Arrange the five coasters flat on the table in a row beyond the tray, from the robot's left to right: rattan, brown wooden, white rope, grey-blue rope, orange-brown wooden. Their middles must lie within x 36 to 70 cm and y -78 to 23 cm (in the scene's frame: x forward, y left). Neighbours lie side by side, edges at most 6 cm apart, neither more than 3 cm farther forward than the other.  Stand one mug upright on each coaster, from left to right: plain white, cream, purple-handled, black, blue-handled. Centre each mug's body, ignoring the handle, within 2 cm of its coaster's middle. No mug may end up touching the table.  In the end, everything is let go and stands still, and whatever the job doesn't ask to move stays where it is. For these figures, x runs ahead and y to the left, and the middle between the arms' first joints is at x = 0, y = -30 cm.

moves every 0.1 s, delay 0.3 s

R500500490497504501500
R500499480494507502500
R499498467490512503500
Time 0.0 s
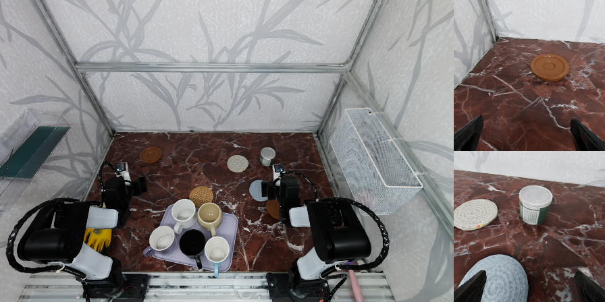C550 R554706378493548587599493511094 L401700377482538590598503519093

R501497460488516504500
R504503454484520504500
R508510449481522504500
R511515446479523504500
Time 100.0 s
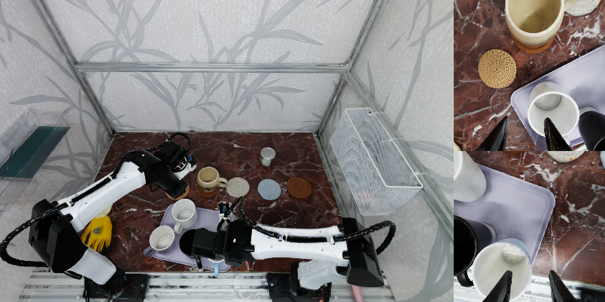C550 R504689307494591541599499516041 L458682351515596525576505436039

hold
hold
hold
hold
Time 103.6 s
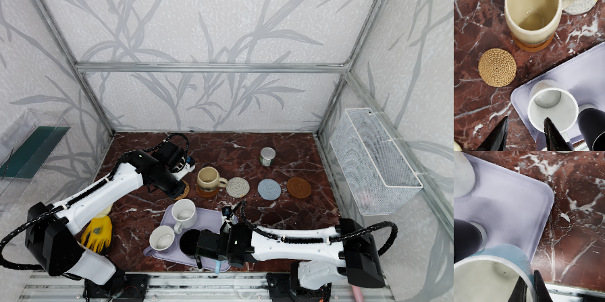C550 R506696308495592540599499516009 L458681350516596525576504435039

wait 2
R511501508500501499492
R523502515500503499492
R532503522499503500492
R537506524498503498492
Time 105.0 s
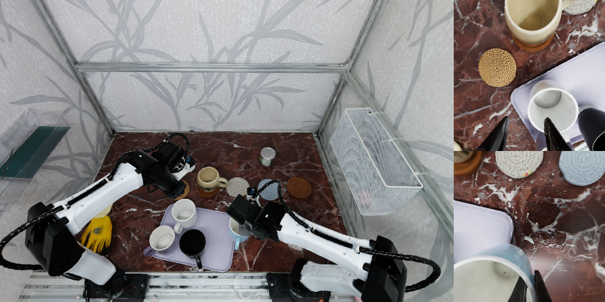C550 R528695328499592540600501502009 L458681350516596525576504435039

R523507529499497500492
R521506531499497501492
R521506534499497501492
R520504536500498502492
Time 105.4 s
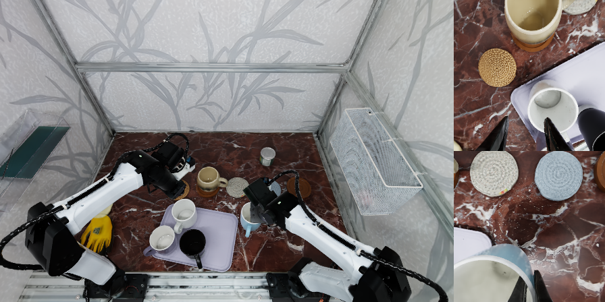C550 R539695337501592540600500497009 L458681350516596525576504435039

R519500538502498503492
R520498539503498503492
R522498538502498503492
R524500537502498503492
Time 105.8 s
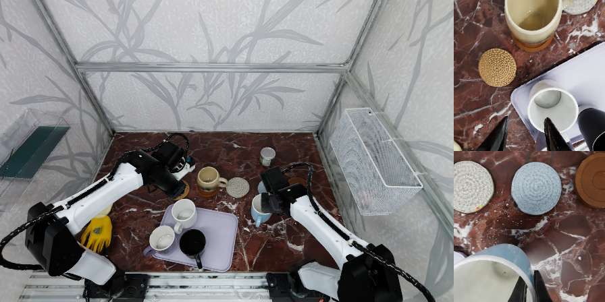C550 R549697346504592538600499493009 L458681350516596525576504435039

R525500536502498503492
R525501535502498503492
R526501534502499502492
R527501533502499503492
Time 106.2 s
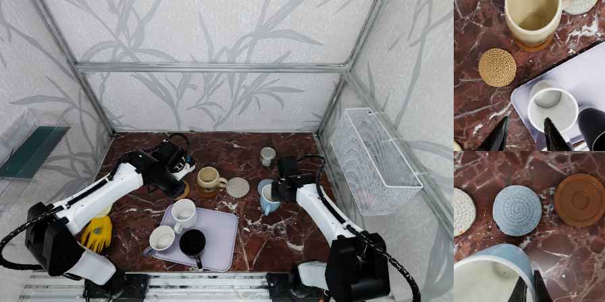C550 R560696356506592538599499488009 L458681350516596525576504435039

R529501531502499503492
R530502530502500503492
R530502529502500503492
R530503528502499503492
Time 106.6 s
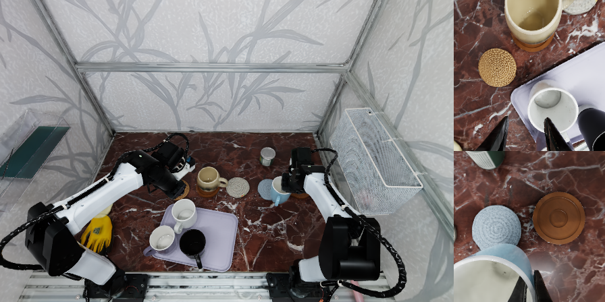C550 R572696365507592537599499484009 L458681350516596525576504435039

R532504526502500503492
R532504524502500503492
R520504518501499503492
R516506516502498503492
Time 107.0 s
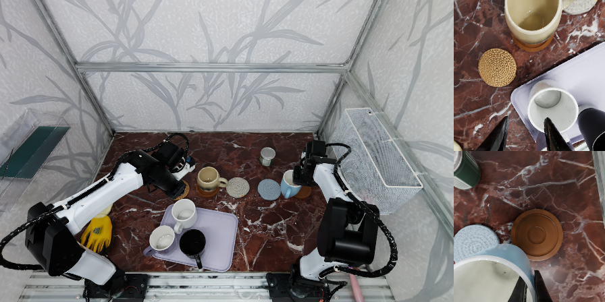C550 R585696371509592537598498480009 L458681350516596525576504435039

R512508514502498504492
R513510515502498504492
R512510514502499504492
R507511511502498503492
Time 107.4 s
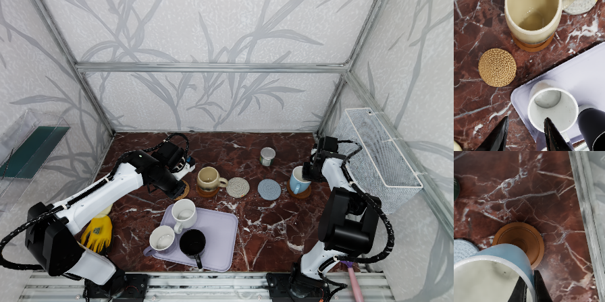C550 R591697374510592537598498479009 L458681350516596525576504435039

R500512508503498503492
R497513506502497504492
R497516504501498504492
R496519501500498504492
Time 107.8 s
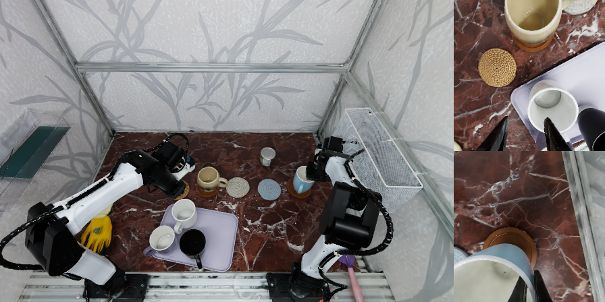C550 R595699376511592537597498477009 L458681350516596525576504435039

R496517499500499503492
R497513499
R497510500
R497508501
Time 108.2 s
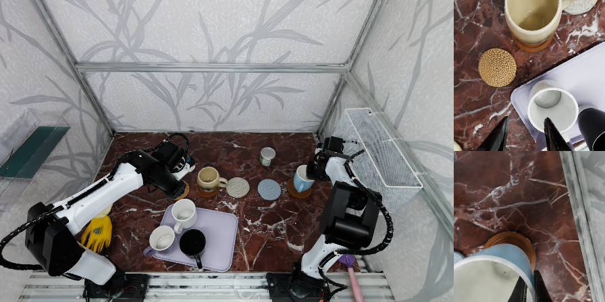C550 R596700377511592539597498478009 L458681350516596525576504435039

R497508501
R497508501
R497508501
R497509501
R497509501
R497508500
R498506500
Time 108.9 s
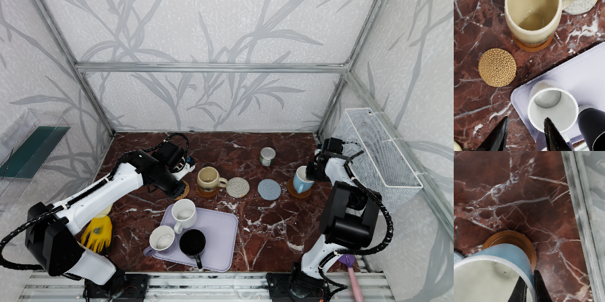C550 R596700377511591539598498478009 L458681350516596525576504435039

R498503500
hold
hold
hold
